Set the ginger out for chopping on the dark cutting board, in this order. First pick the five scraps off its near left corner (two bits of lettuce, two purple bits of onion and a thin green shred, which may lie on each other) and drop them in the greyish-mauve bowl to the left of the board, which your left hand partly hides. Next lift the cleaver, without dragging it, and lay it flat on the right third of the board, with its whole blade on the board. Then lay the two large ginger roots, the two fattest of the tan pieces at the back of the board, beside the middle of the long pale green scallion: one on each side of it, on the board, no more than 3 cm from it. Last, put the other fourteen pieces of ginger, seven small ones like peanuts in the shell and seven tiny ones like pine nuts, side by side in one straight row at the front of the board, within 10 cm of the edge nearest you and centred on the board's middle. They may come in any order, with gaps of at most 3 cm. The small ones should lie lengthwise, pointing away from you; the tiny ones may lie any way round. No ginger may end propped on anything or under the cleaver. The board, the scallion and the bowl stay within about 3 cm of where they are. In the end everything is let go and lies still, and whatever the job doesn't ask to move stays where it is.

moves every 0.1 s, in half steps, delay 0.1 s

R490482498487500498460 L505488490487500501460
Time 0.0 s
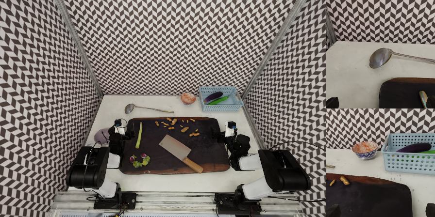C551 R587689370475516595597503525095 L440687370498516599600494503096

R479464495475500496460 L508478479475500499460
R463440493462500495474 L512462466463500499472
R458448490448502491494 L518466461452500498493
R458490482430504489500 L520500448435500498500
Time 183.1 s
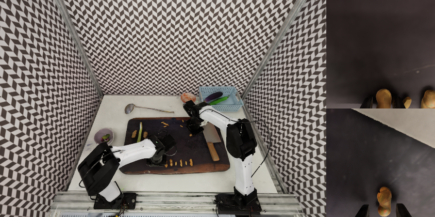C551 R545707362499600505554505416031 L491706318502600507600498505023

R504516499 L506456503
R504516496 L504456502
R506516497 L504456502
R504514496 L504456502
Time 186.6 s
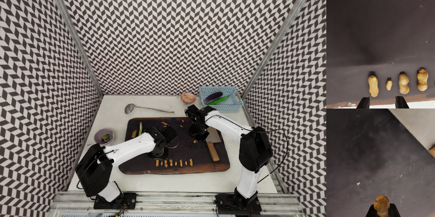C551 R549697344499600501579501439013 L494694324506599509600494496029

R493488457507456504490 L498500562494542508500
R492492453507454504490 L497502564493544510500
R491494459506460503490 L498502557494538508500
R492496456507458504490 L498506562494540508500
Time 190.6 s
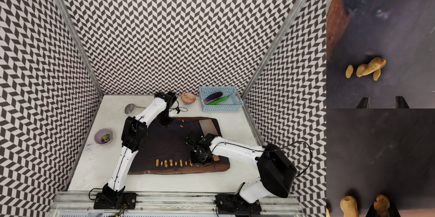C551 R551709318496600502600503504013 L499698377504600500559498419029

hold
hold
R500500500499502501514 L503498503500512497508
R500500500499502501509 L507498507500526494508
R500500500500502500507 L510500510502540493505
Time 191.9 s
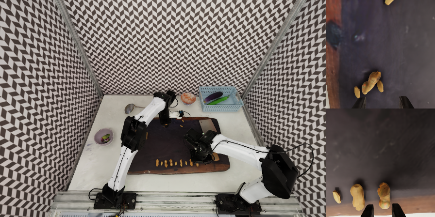C551 R550703319496600502600504504022 L503698381512599501515499401037

R506486495 L512502519509550489500
R501486499 L512504519509552489500
R500486500 L512504516510552490500
R499486501 L511504514512550489500
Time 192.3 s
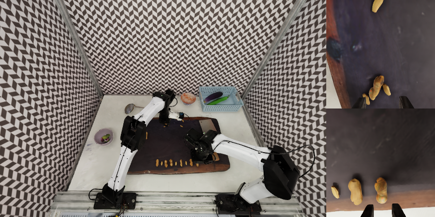C551 R551702318498600501600502504022 L504698383516599502493503400037

R499486501 L510510510509536492500
R497488503 L505516506504524493500
R497492503 L504512507503512494500
L504510507503506494500
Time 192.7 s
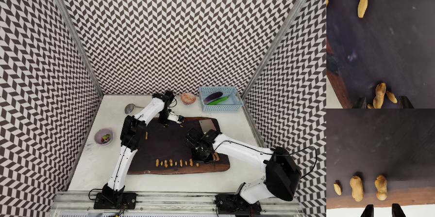C551 R551700318497600502600503503022 L505701384519598501476506403037

L504508507503502494500
L503510506
L503508506
L503504506
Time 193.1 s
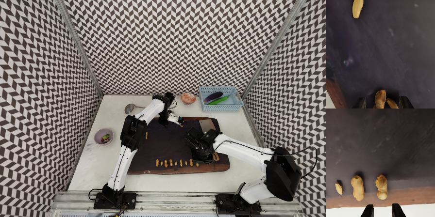C551 R551700318496600502600503503022 L505704384519598502475507404037

L503500506
L501494507
L503490506
L501492504
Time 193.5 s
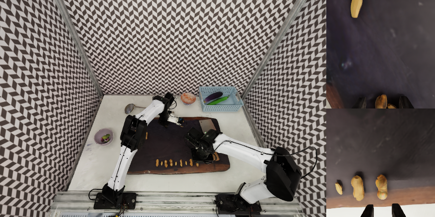C551 R551700318496600502600503503022 L505706384519598502475507404037

L500492503
L500492503
L500492503
L499492501
L500492500
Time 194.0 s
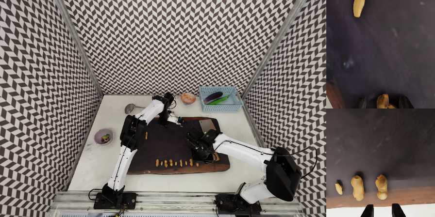C551 R551700318496600502600503503022 L505706385521598502475507404037

L500492500
L501492501
L501494501
L500494500
L500494500
L500494500
L501494501
L500494500
L500494500
L500494500
L501496501
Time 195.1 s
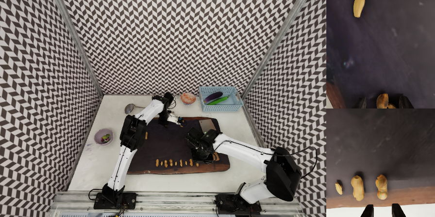C551 R551700318496600502600503503022 L505705385521598502475508404037

hold
hold
hold
L500500500499500501464
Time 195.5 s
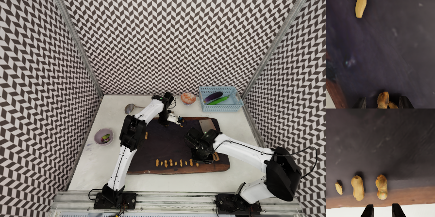C551 R551700318496600502600503503022 L505705385521598502475508404037

L500500500499500501464
L500500500500500500484
L501502501500500500492
L501502501500500500492
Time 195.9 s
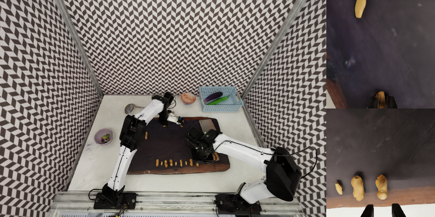C551 R551700318496600502600503503022 L505705385521598502475508404010

L501500501500500500492
L501490501
L500482500
L499460499
L497444494
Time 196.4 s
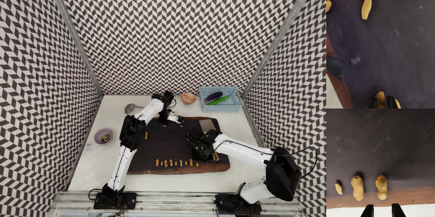C551 R551700318497600502600503503022 L505702385522598503475509404010

L497454494
L496480490496500504492
L492510483491500505492
L492518486491502505492
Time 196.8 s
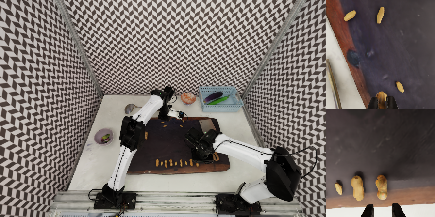C551 R551700318497600502600503503022 L506693386523597506475512404010

L495518491493502504492
L496516493494502503492
L499516496
L500514497
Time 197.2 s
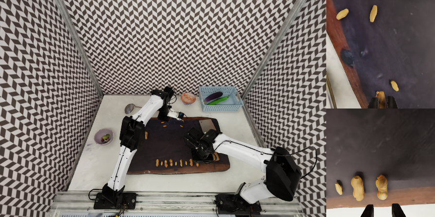C551 R551700318497600502600503503022 L505694385522598504474509404010

L501514499
L500514500
L500512500
L500504500
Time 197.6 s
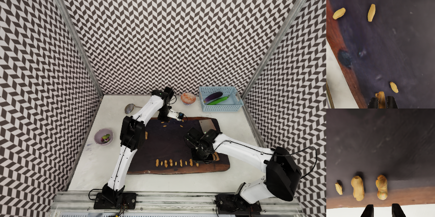C551 R551700318497600502600503503022 L505695385521598502474508404010

hold
L500496500
L500496500
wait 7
L496494490499486501492
L494490481497472503492
L486484464497458503492
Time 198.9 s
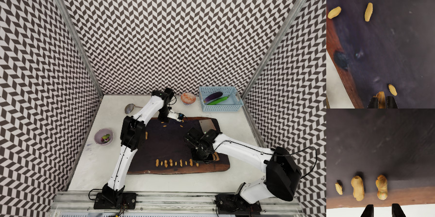C551 R551700318497600502600503503022 L505697384520598500476505403010

L483468458501448501492
L483458456506444500492
L490458460508442500492
L494470459507442502492
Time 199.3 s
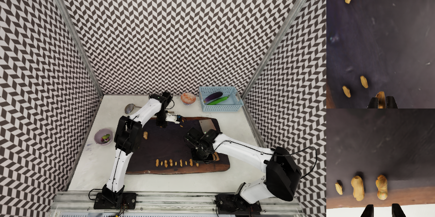C551 R551700318497600502600503503022 L500696375518598499498499400010

L490480457504440502492
L486484456504440502492
L484484457507438502492
L486480459507438502492
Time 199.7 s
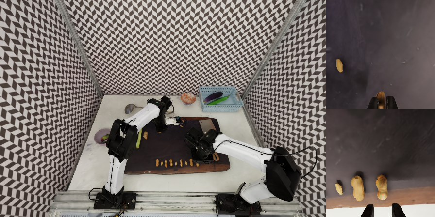C551 R551700318497600502600503503022 L497695365516599501524497403010

L487482460508440500492
L486486459508440500492
L483488456507438502492
L483490456507438502492
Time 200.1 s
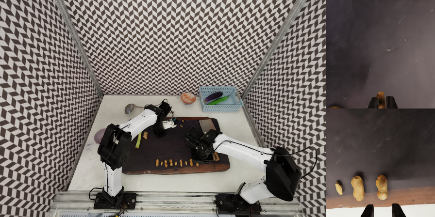C551 R551700318497600502600503503022 L494695355514599504549496413010

L484490457508438500492
L483494456508438500492
L482494457510438502492
R496492523504496502506 L482496457510438502492
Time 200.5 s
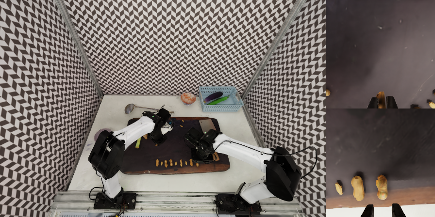C551 R551700318497600502600503503022 L491695344512599506571495430010

R491484546507494502506 L480498458510438502492
R488482572508492503500 L481500465511442500492
R490482586508490500500 L484500471511448500492
R494486588507490499500 L487500477511452500492
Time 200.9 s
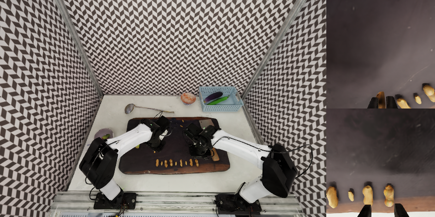C551 R548698325494600505600506505027 L489696335510599508587496450010

R498492562506490497500 L489498488511464500492
R499494561506490497500 L488498487510466502492
R499496564506490497500 L488500484510466502492
R496494583507490499500 L485502475510462502492
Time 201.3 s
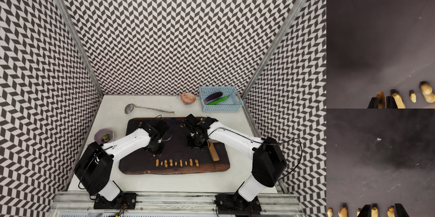C551 R546696337493599509599506509027 L488696330509599511594495466009

R499496564504492499500 L486500483510470502492
R499498564504490499500 L485500484511468503492
R496500566506490497500 L485500484513466502492
R495502582506490497500 L484504477511462503492
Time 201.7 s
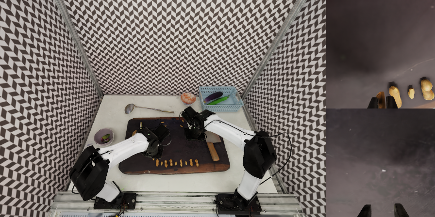C551 R544695349492599513599506512027 L486697325508599512598495479009

R499504564506492497500 L486502485511470503492
R501506562503492497500 L488502493511470503492
R498506565506492497500 L486504494511468503492
R493506583507490499500 L485506490511466503492
